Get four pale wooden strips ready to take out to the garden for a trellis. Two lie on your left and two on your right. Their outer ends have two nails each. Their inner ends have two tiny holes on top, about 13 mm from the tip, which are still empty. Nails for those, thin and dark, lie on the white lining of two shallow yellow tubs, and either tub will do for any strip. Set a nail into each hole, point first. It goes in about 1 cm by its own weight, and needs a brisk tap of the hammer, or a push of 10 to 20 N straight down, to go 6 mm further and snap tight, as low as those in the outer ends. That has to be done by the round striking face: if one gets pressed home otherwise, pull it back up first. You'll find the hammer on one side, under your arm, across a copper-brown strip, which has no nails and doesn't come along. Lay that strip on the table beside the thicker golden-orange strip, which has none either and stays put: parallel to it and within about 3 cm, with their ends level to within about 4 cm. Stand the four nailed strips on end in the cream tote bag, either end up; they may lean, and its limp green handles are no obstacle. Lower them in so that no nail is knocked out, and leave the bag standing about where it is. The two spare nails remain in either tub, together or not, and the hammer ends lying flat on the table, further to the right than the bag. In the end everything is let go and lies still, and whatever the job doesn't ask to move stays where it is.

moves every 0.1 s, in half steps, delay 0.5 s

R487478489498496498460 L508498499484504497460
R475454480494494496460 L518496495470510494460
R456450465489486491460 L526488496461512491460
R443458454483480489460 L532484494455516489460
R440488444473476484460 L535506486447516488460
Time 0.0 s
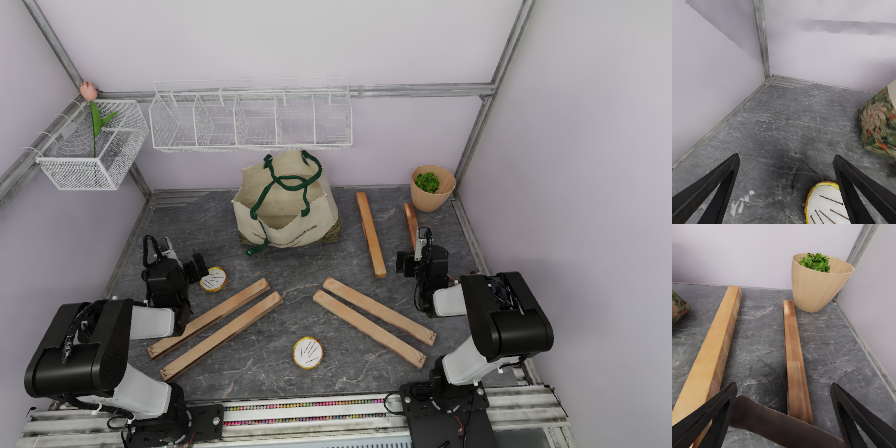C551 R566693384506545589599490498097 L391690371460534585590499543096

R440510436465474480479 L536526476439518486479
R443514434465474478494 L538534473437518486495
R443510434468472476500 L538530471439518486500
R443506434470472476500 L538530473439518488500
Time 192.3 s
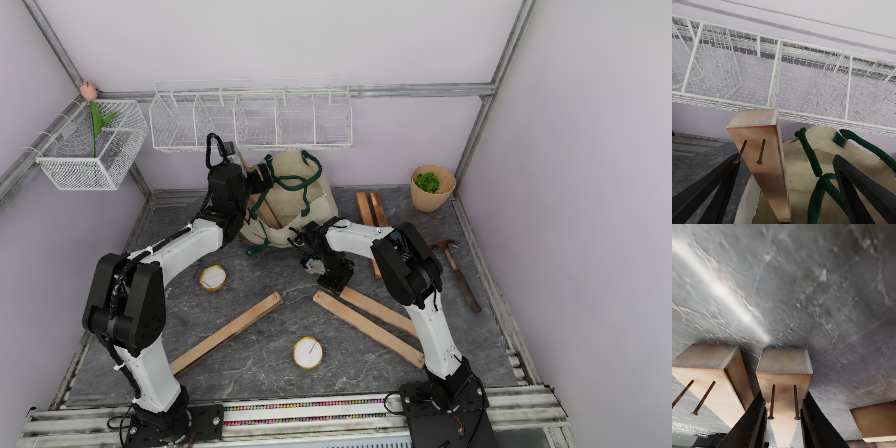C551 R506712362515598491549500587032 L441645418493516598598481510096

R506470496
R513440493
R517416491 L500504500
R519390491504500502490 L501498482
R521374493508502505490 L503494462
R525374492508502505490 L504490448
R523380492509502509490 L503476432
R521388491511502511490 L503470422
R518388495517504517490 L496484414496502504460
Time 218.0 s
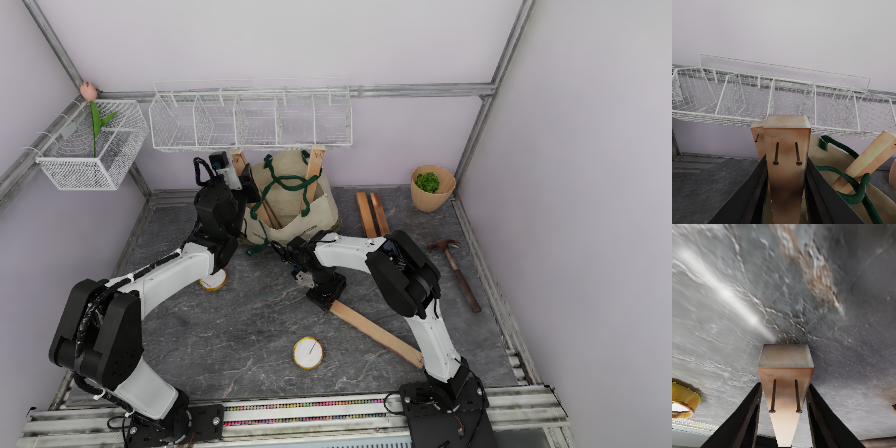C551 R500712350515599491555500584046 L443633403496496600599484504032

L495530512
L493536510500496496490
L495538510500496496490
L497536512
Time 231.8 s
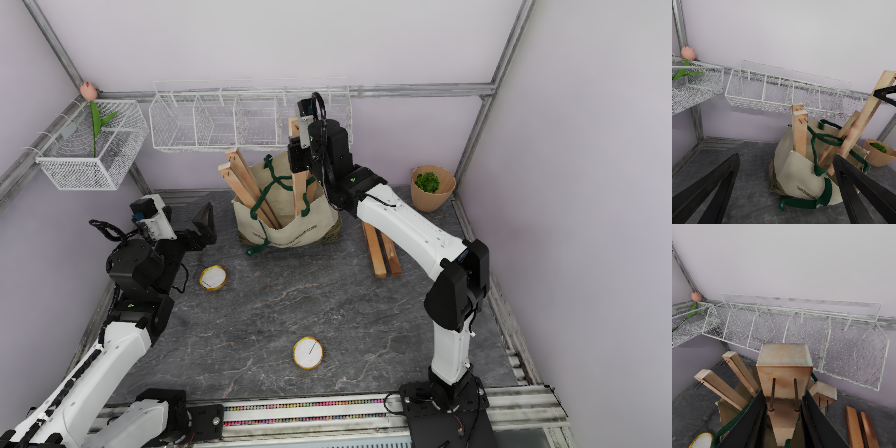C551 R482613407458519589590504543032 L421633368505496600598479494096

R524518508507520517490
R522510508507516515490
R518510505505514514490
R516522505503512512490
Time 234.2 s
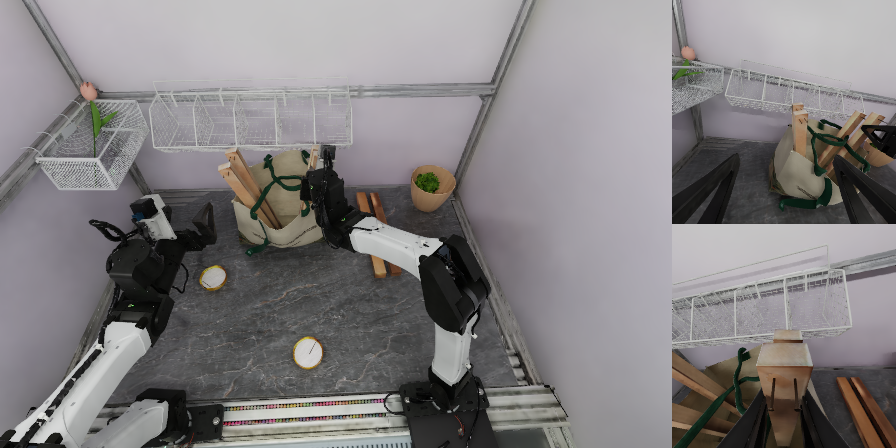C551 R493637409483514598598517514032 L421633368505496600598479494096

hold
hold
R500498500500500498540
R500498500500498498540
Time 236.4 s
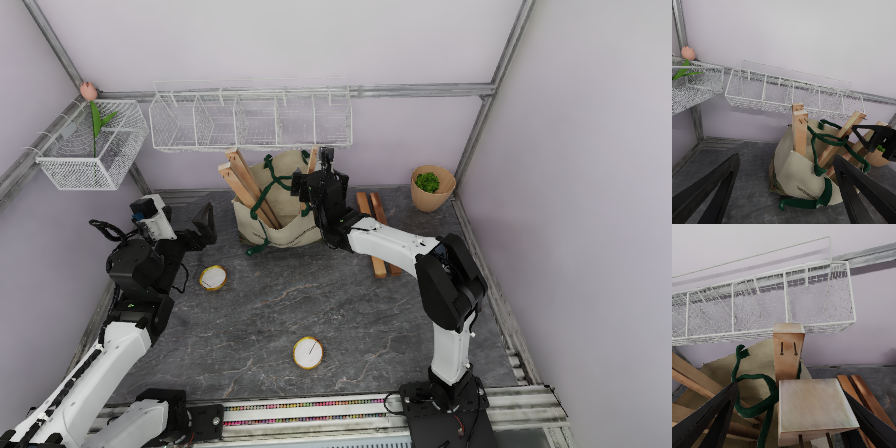C551 R492640408483516597598516514095 L421633368505496600598479494096

R586496468500500500500
R588498474
R584500474498494500500
R578500469498492498500
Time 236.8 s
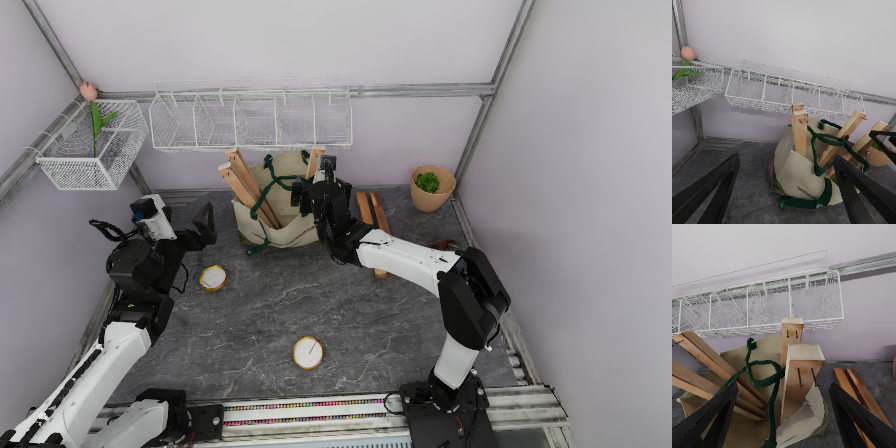C551 R494635397481515597597516516095 L421633368505496600598479494096

R576500469498490498500
R574502469498490498500
R572506469498490498500
R570510469496490496500
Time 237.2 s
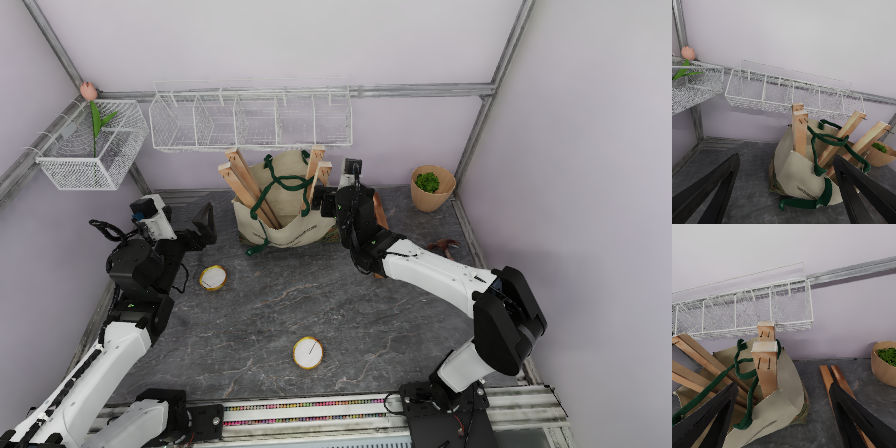C551 R508633392483514598597517514095 L421633368505496600598479494096

R568510469496488496500
R542512475496490496500
R536516476496488496500
R530520478494488496500
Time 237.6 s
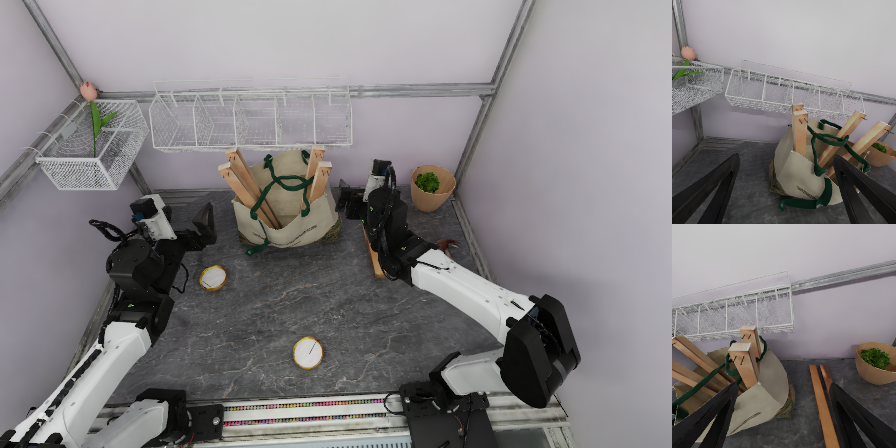C551 R521630388482513597597518516095 L421633368505496600598479494096

R538524479494490496500
R527518482496494498500
R519516483496492498500
R515518487496492498500
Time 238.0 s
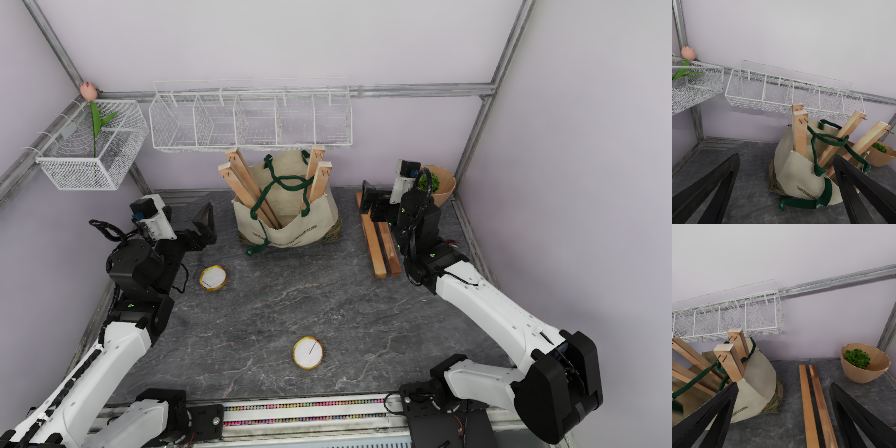C551 R533628385481512597597518517095 L421633368505496600598479494096

R519520487496494498500
R519518485496494498500
R515516485496494498500
R515516487498494500500
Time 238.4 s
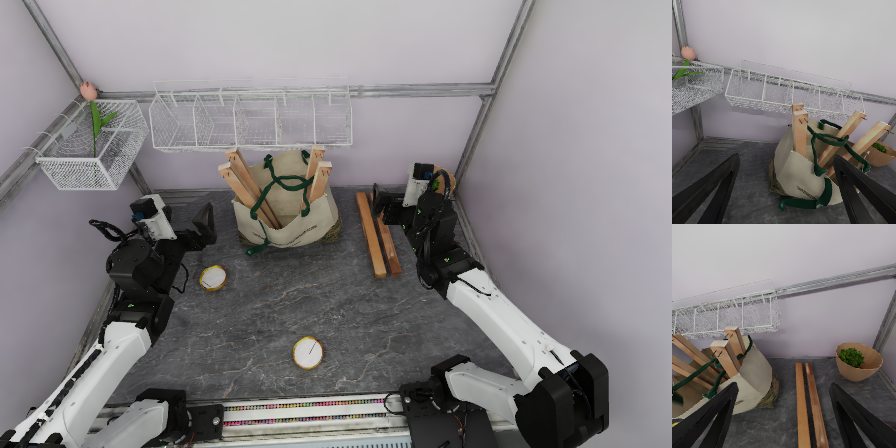C551 R539628383479513597597518519095 L421633368505496600598479494096

R515518487
R513518489
R507516490
R503514492
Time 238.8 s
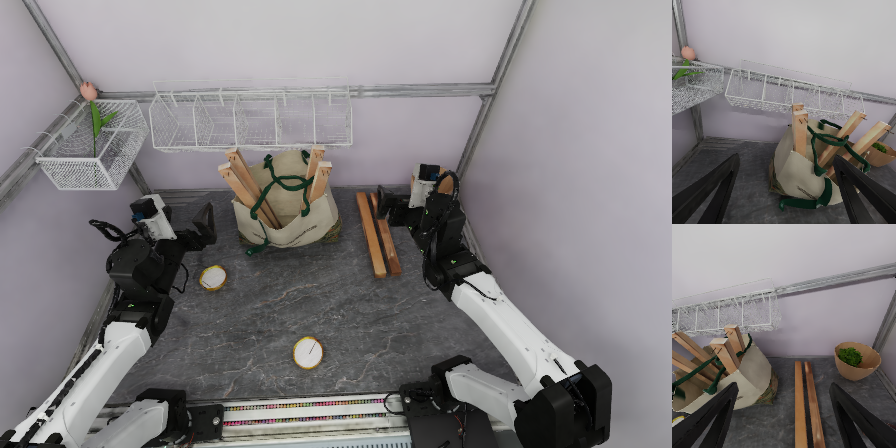C551 R542628382477514596596518520095 L421633368505496600598479494096

R501516492
R502516494
R502516494
R502516494
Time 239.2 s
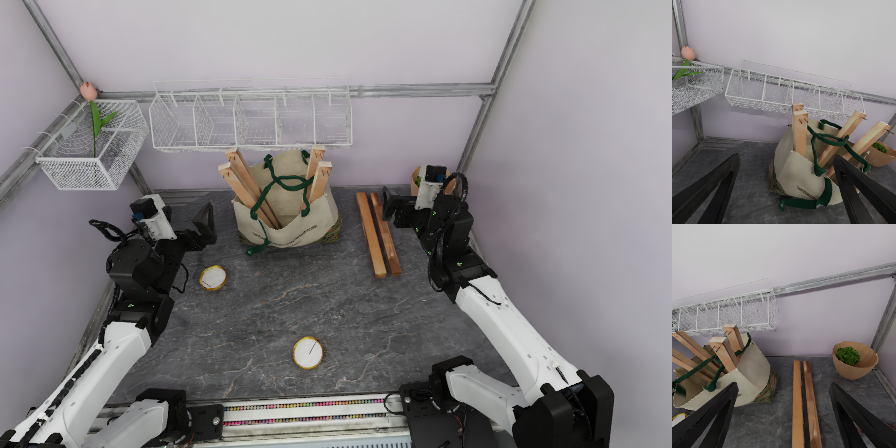C551 R544628381476514596596518521095 L421633368505496600598479494096

R502512494
R502504496
hold
hold
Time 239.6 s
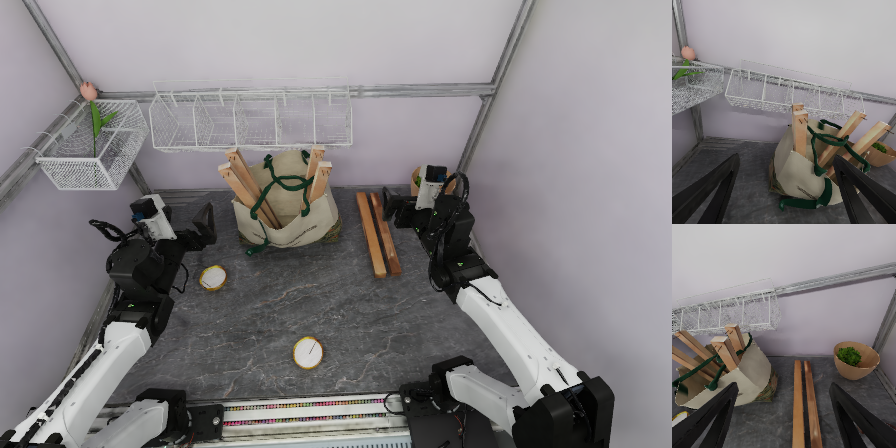C551 R544628381475514596596518522095 L421633368505496600598479494096

hold
hold
hold
hold
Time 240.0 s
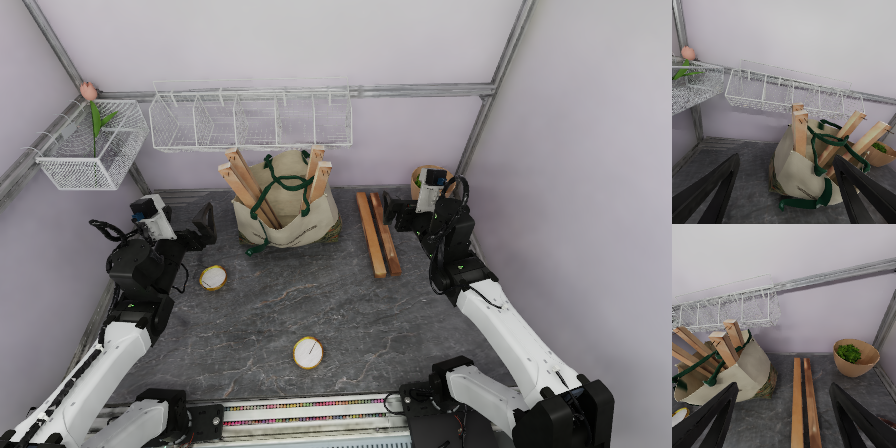C551 R544630380475515596596518522095 L421633368505496600598479494096

hold
hold
hold
hold
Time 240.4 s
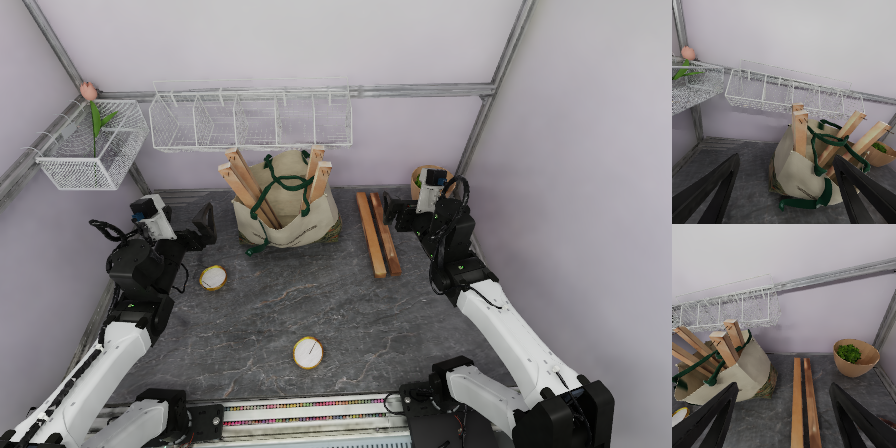C551 R544630380475515596596518522095 L421633368505496600598479494096

hold
hold
hold
hold
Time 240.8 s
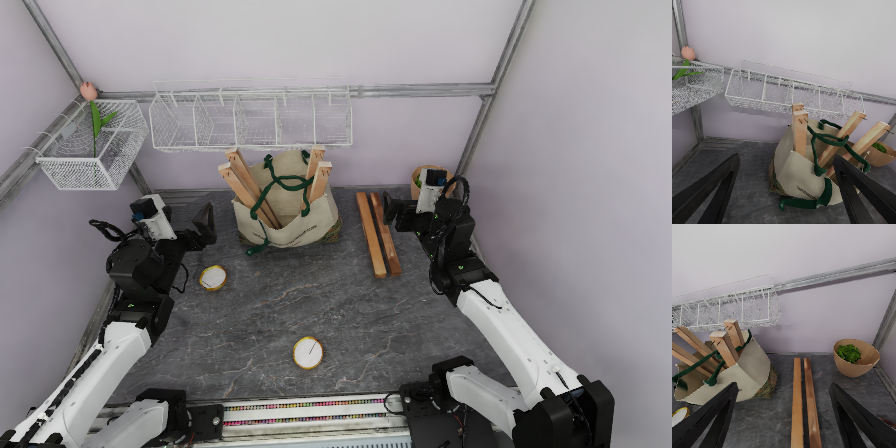C551 R544630380475515596596518522095 L421633368505496600598479494096

hold
hold
hold
hold
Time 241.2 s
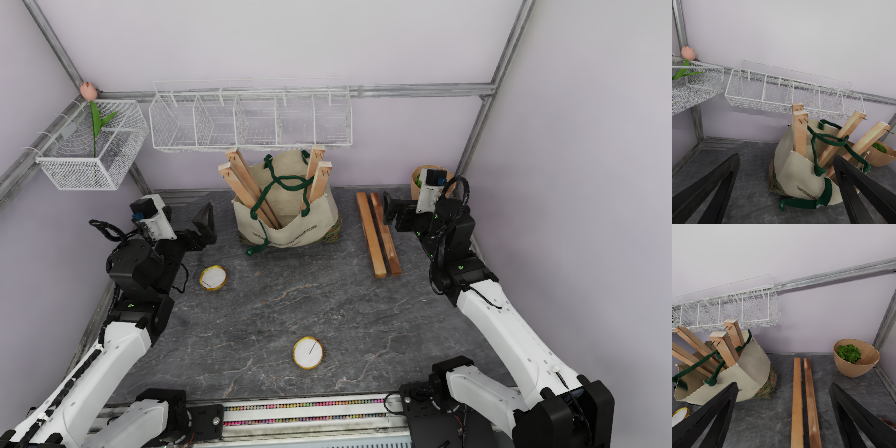C551 R544630380475515596596518522095 L421633368505496600598479494096

done
